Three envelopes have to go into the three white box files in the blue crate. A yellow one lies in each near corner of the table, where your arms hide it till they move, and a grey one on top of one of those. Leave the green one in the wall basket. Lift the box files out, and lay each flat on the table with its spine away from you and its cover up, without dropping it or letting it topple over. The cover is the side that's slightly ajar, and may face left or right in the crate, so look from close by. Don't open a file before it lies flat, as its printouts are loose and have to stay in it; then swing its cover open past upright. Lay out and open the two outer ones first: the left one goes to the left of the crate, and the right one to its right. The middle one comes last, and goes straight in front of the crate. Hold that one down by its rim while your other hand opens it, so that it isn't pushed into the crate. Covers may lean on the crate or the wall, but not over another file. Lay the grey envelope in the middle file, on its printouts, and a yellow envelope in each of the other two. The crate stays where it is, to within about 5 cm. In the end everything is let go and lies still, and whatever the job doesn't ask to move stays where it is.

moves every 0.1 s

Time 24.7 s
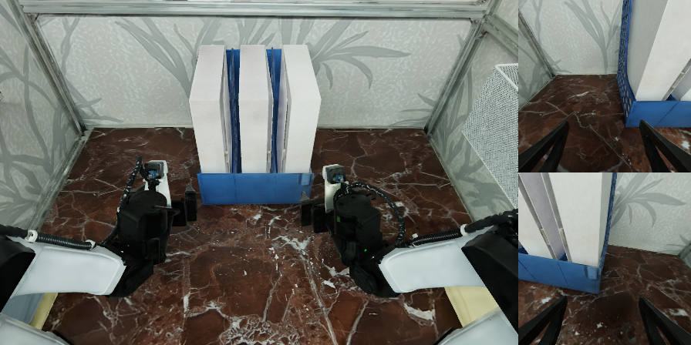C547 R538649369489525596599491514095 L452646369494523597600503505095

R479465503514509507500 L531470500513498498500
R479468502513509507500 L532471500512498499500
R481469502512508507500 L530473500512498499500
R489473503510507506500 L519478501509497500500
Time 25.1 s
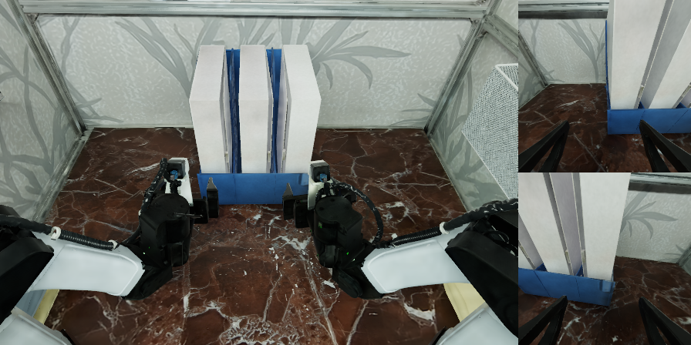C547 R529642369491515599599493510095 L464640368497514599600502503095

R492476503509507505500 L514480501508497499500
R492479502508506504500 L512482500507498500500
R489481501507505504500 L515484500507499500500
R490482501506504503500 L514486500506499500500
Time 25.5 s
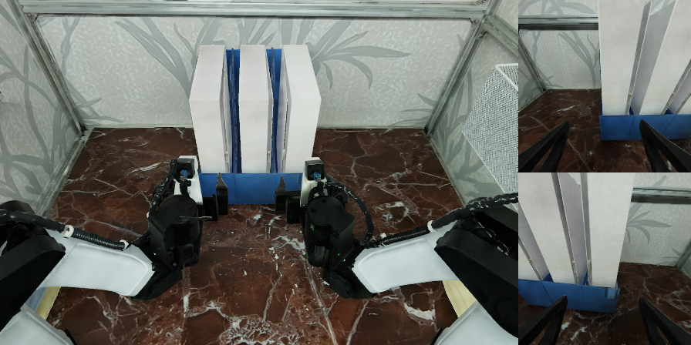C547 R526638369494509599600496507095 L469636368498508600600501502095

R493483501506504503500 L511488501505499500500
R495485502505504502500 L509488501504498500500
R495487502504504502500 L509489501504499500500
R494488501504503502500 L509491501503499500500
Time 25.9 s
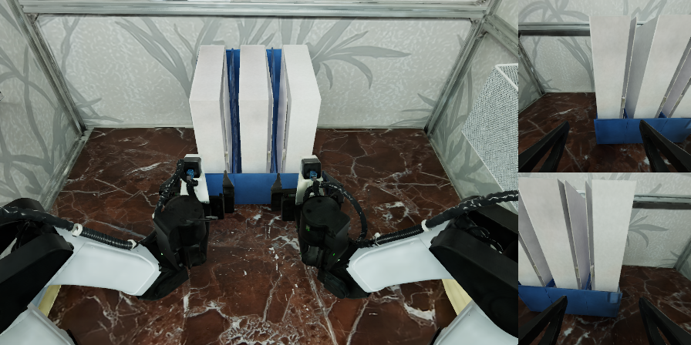C547 R524636369495505600600497505095 L472634368498505600600501502095

R493488501504503502500 L509492501503499500500
R494490501504502501500 L508493501503499500500
R496491502503502501500 L506494501
R498492502503502501500 L503495501
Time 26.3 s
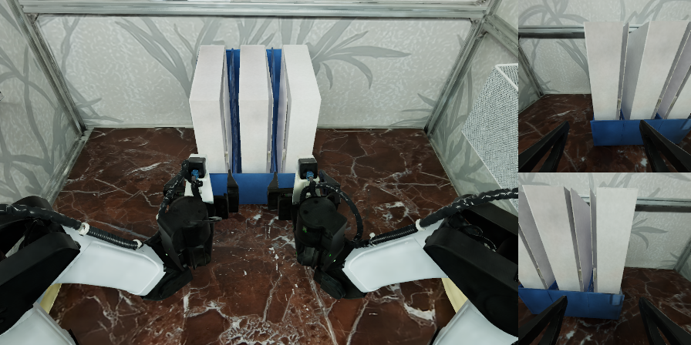C547 R523635369496503600600497504095 L474633367498503600600501502095

R498492502502502501500 L502495501
R498493502502502501500 L502496502
R498493501 L502496502
R498495501 L502496502
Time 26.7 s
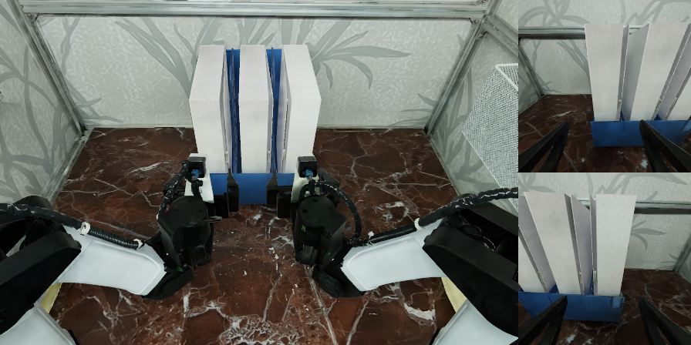C547 R523633369497502600600498503095 L474632368498502600600501502095

R499498500 L501497501
hold
hold
hold
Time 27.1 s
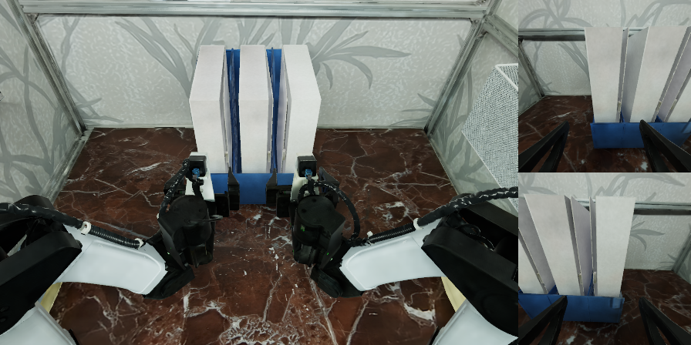C547 R523633369498501600600498502095 L474632368497502600600501503095

hold
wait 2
R502505514500500500488 L501506514500500500487
R504511528500500500488 L502512527500500500487
R503511528500499500493 L502513528500501500493
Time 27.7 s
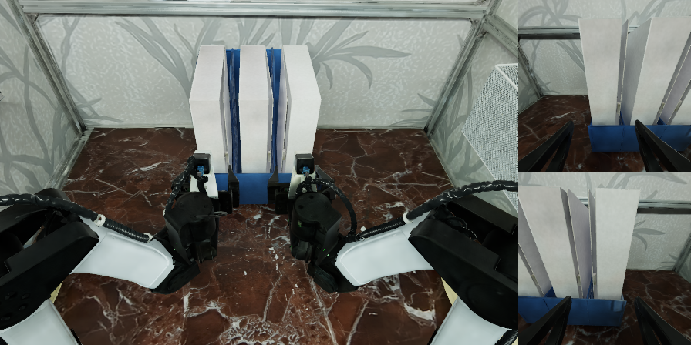C547 R523635373499502600600498501084 L475634372496502600600502504082

R506512532 L499513531
R504508532501497502500 L501510533
R501506528501497502500 L502507529501503499500
R502505528501497501500 L502506528
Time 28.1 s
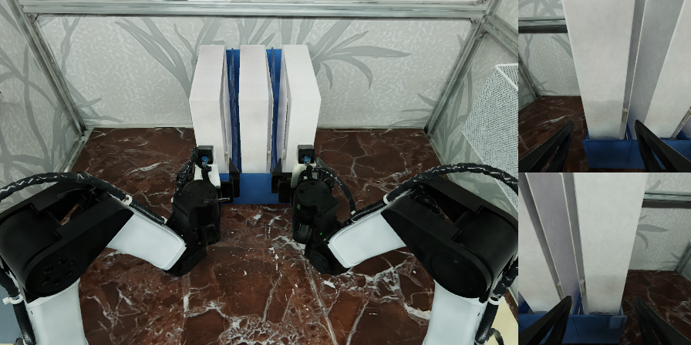C547 R525639383500502600600497500084 L475639382495503600600502505082

R499502524501497501500 L501503524501503499500
R499501525501497501500 L501501525
R501501518 L500503518
R501502515 L499503515
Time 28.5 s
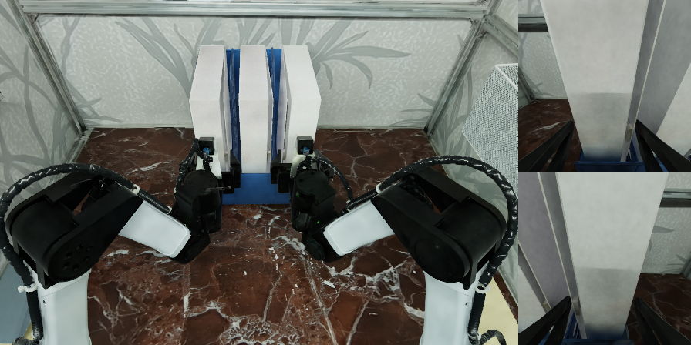C547 R525639390500501600600499500084 L475639389496501600600501504082

R501502513 L500503513
R501503513 L499503514
R501504512 L498505512
R501507511 L498506511498502501500
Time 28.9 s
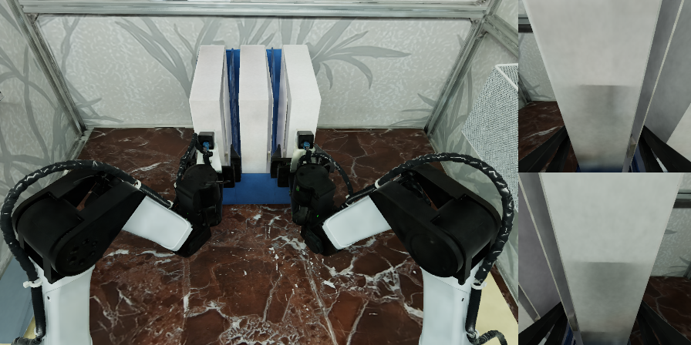C547 R525638393499499600600500501084 L475638392496500600600500504082

R501507511497499499500 L498507511497501502500
R502507512497499499500 L499508512497501502500
R503507510497499499500 L499508510497501502500
R503508507497499499500 L498509506497502502500
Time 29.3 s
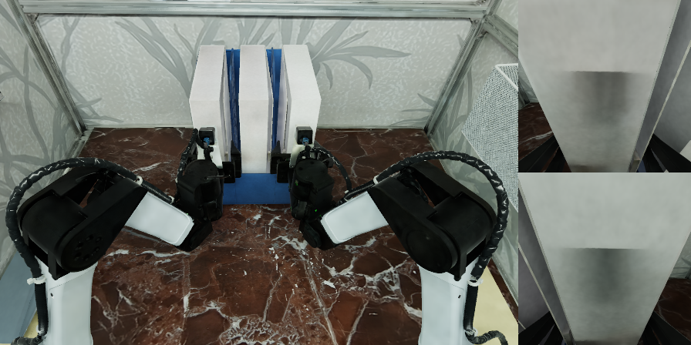C547 R525637396499500600600499501084 L475637395496499600600500504082

R502509504497499499500 L498509503497502502500
R502508502497499499500 L498508503497501502500
R502507502 L498508502497501502500
R502506502 L498508502497501502500
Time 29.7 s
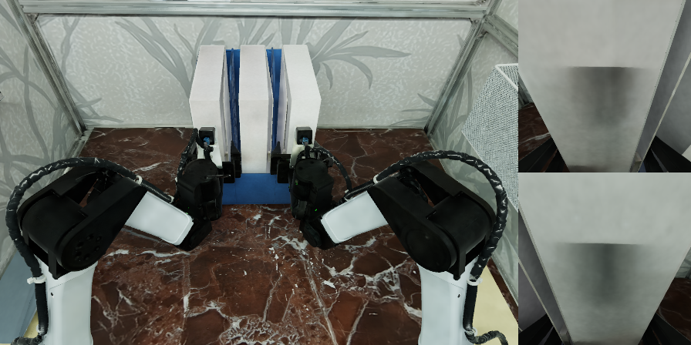C547 R525638396499501600600499501084 L475638395497500600600500503082

R502505502 L498507502
R501504501 L499505501
R500502501 L500504500
L500502499
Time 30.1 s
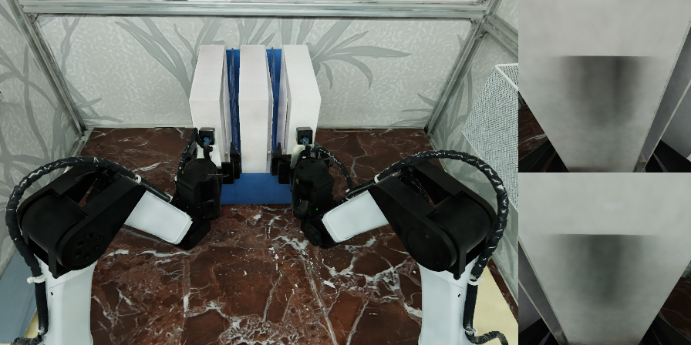C547 R525640397498502600600498502084 L475639396498502600600502502082

hold
hold
hold
hold
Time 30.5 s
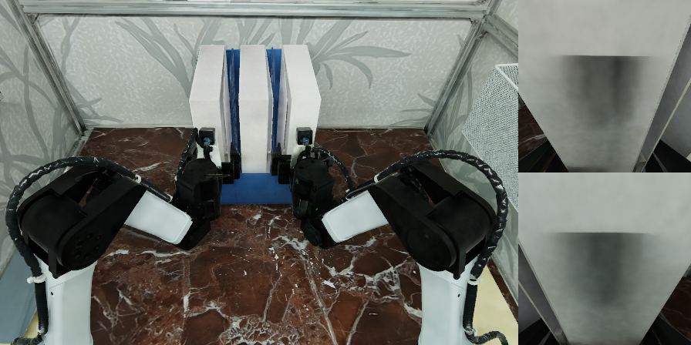C547 R525640397498503600600498502084 L475639396498502600600502502082

R501499500501500500460 L499501500500500499460
R501499500501500500460 L499501500500500499460
R501499500501500500460 L499501499500500499460
R501499500501500500460 L500501499500500500460
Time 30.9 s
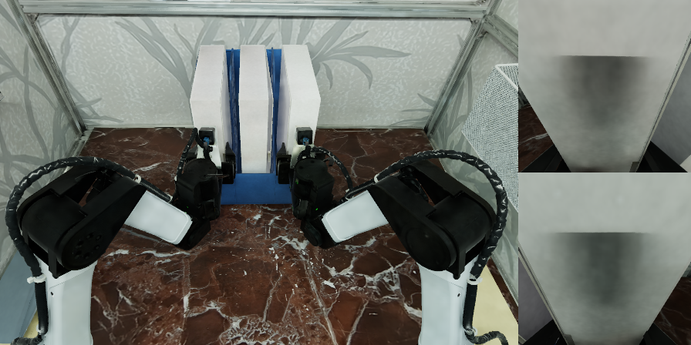C547 R525640397498502600600499502062 L475639396498502600600502502063

R501500500501500500460 L500501499500500500460
R501499500501500500460 L500501499500500500460
R499480499 L500481500
R497460499 L501461499
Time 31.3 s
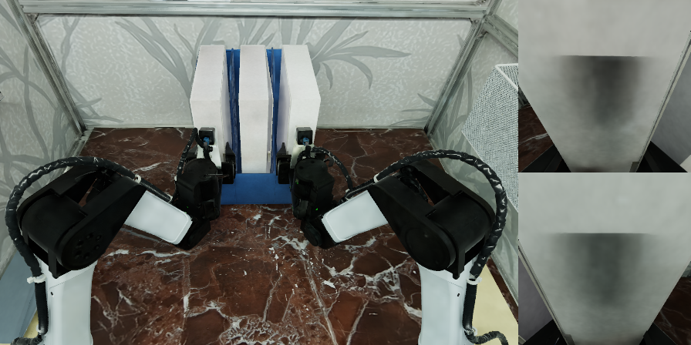C547 R525640397498503600600498502063 L475639396498503600600502502063

R497441499 L502442500
R496424498 L503425500
R496411497504500502490 L504411501504499498490
R497418497508500503490 L501418500508498496490
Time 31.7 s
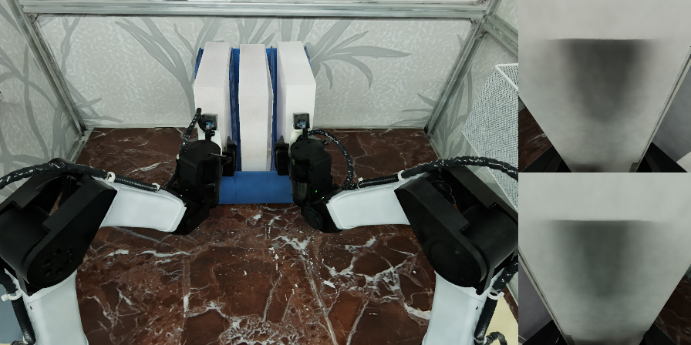C547 R523634398497514599600495503063 L476634396499514599600505501063

R499425497511501504490 L500425499511498496490
R501411496514501505490 L499412498514499495490
R501413496515501506490 L499414499515499495490
R502415496516501506490 L499416498516499495490
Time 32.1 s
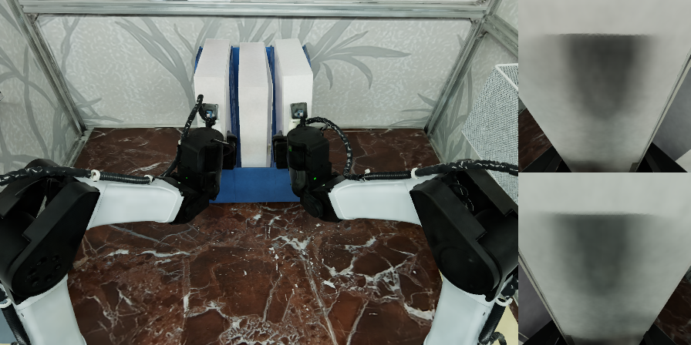C547 R523631398497519598600493504063 L476631397498519598600506501063

R503419495518501507490 L499420497518499495490
R503421495519501507490 L499421498519499495490
R502421495519501507490 L499422498519499495490
R502421495519501507490 L499422498519499495490
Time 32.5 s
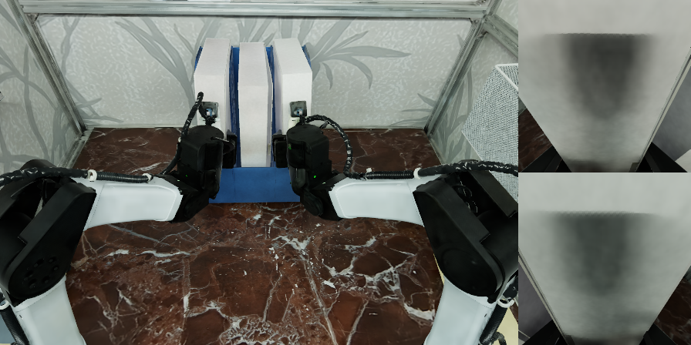C547 R522630398497519598600493505063 L476629397498519598600507501063

R504423495519502507490 L499424497519499495490
R505428496518502508490 L498431498518499495490
R504420497516502508490 L498427498514499494490
R502416499513501508490 L499429500510499494490
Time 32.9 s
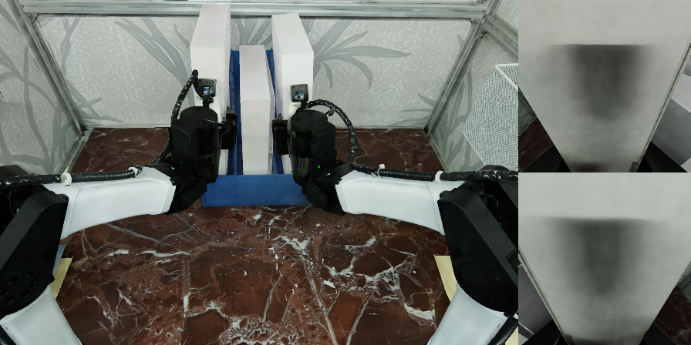C547 R522614397496510599599491505063 L476609396498506600600507501063

R502436501510502509490 L501453500505500495490
R503464500506502508490 L500481500501500495490
R502500500500501505490 L501511502497500496490
R497522503496499503490 L504527505494500497490
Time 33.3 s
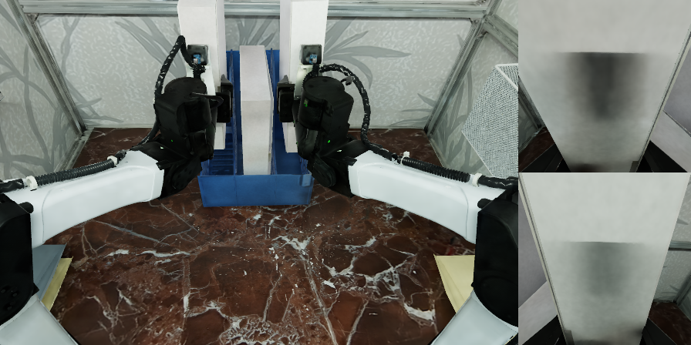C547 R523594397498498600600497502062 L475594395497497600600504503063

R495527504495499502490 L504529505494501497490
R496526504495499502490 L504527506494501497490
R496525504495499502490 L503525505495500497490
R496524504496499502490 L504523505496501497490
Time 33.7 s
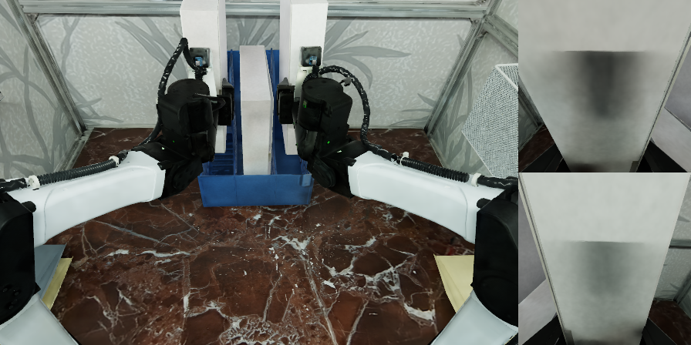C547 R523597397498500600600497502062 L476597396497500600600504503063

R496521504497499501490 L503519504497501497490
R497513503 L502511501
R498502501 L501502500
R499491499502499502490 L500495500
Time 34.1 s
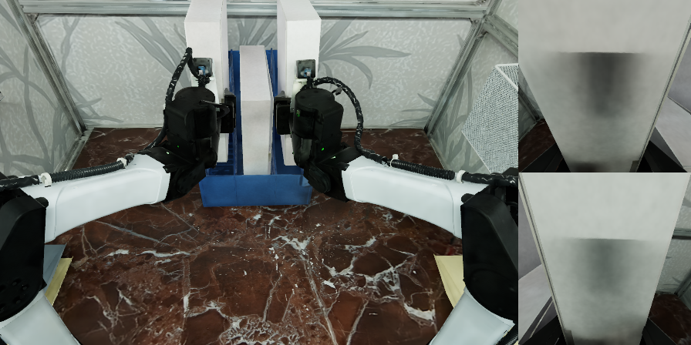C547 R522604398498505600600496502062 L476602396497504600600503503063

R499488499503499502490 L500494500
R500488499503499502490 L500494500
R500489499503500502490 L500494500
R500489499503500502490 L500494500
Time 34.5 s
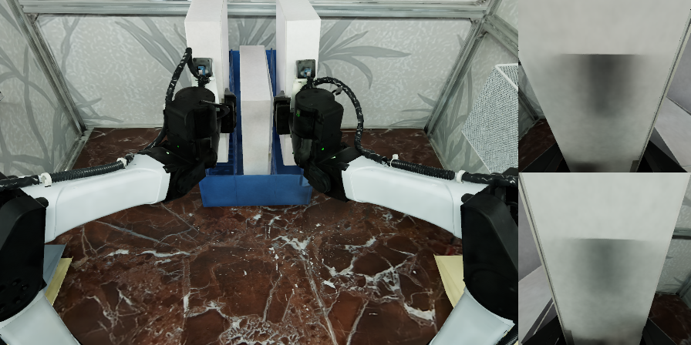C547 R522604398497505600600497503062 L477602396498504600600502502063

R501489499503500502490 L500494500
R501490499 L499495500
R501491499 L499496499
R501493499 L499497500
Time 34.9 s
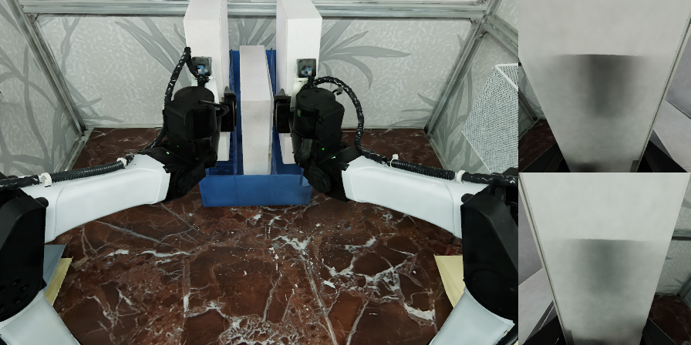C547 R522603398497504600600497503062 L477601396498503600600501502063

R501493499 L499498500
R501494499
R501494499
R501494499
R501494499
R501495499
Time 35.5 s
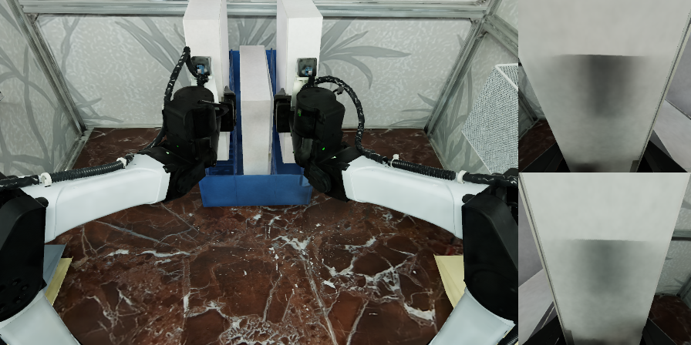C547 R522602398497503600600498503062 L476601396498503600600501502063

R500496500
R500497500
hold
hold
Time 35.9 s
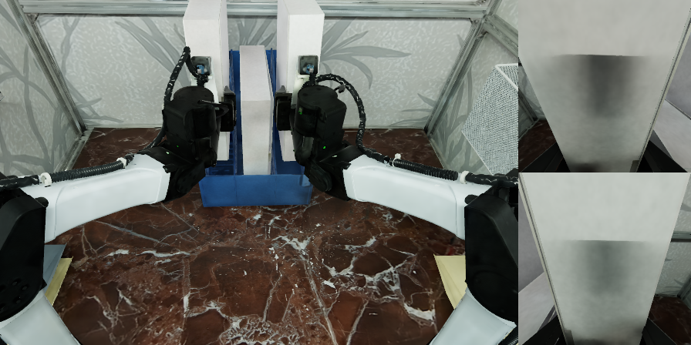C547 R522601397497502600600498503062 L476601396498503600600501502063

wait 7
R500502485 L500499485
R500502470 L501499471
R502503457501500499490 L500499458501499500490
R501507463 L501495463
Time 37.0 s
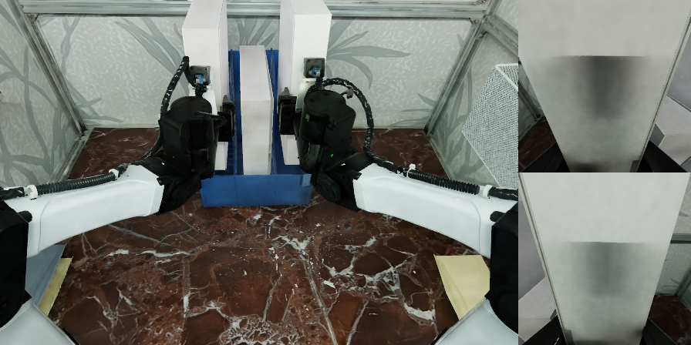C547 R523597389497500600600500503062 L477602389499504600600503501063

R500512464 L501493463503499499490
R501517464499502497490 L498494463504498499490
R502522457498503496490 L497498457503498499490
R501521466497502495490 L498499465502498500490
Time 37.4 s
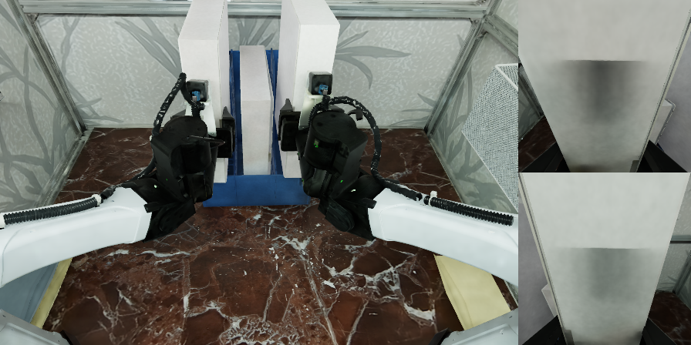C547 R523596377496497600600502504062 L477601377500501600600502500063

R502518467498502495490 L498498466502497499490
R503518466498503495490 L497499464502497500490
R502522458497503494490 L497503458501497500490
R499523467497502493490 L497504466
